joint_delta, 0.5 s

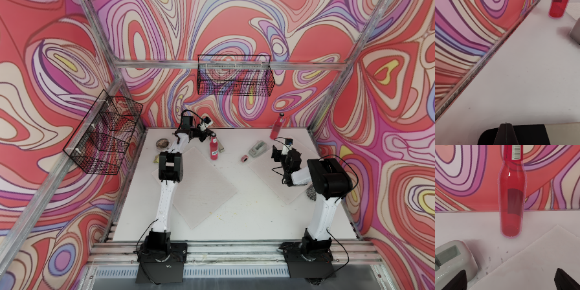R joints 4 117 44 61 6 1, 505 -288 93, 98 -3 -20, -3 -100 0, 78. L joints -7 162 144 -22 50 36, 643 108 66, 40 -81 -42, -90 -43 -3, 0. Camera -130 82 883, 64 -1 -77, -1 -100 1

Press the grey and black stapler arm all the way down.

R500500500500500500501 L498515475510489500500
